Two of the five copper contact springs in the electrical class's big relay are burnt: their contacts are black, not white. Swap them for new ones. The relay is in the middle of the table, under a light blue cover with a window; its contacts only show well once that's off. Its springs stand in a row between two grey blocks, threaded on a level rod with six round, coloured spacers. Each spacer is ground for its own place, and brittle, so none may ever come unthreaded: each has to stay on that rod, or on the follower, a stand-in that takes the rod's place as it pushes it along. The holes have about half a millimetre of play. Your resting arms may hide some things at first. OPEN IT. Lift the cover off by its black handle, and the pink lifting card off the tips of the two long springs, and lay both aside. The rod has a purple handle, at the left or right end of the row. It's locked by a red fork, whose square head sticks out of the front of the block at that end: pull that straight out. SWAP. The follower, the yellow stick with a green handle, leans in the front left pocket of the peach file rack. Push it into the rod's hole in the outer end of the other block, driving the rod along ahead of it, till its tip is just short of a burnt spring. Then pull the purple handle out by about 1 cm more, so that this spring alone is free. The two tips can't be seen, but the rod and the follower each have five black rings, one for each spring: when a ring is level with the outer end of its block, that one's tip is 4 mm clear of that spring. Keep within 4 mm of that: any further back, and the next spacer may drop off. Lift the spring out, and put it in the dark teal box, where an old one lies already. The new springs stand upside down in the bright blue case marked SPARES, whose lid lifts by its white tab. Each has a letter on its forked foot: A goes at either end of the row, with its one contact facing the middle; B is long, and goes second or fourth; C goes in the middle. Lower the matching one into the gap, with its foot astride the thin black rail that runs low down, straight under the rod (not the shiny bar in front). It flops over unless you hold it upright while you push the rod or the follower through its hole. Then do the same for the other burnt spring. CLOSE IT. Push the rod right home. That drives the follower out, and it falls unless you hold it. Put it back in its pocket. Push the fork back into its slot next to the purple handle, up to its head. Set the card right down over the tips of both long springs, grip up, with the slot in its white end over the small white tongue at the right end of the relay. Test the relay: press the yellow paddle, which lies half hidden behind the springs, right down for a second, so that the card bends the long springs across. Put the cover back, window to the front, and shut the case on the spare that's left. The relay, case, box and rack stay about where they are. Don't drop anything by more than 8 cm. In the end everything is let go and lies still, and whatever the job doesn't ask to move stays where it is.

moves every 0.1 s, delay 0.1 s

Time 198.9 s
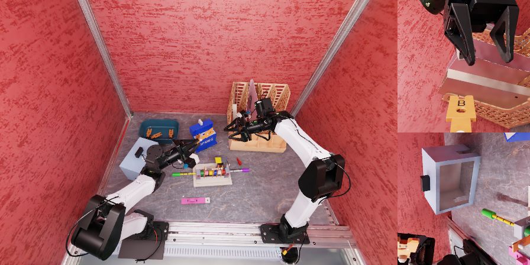C551 R532656368417556508556583497050 L499641353586492551528590468015

R517516480519484480500 L507507499471493517490
R516515478520483480500 L505518499468492518490
R516513478520483481500 L504520497469492519490
R517511478520483481500 L502516495471492518490
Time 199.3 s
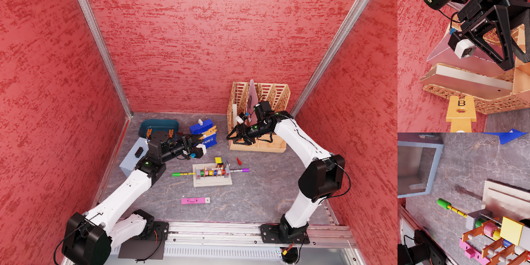C551 R536662365427568506568572515050 L502638353583513555520584450015

R519510482521484481500 L502517495472493518490
R519510485522484481500 L503519494471493518490
R518511487522485482500 L503520493471493517490
R517510489523485482500 L503519492472493517490
